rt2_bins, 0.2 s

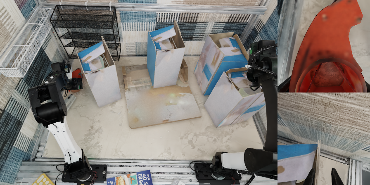R 227 -464 357, 18 -81 -56, -96 -26 6, 26. L 487 451 33, 52 6 -85, 11 -99 0, 92. Camera -138 40 861, 56 1 -83, -1 -100 -2

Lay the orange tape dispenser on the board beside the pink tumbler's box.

0 129 126 133 125 130 131 184 128 128 128 128 128 128 0
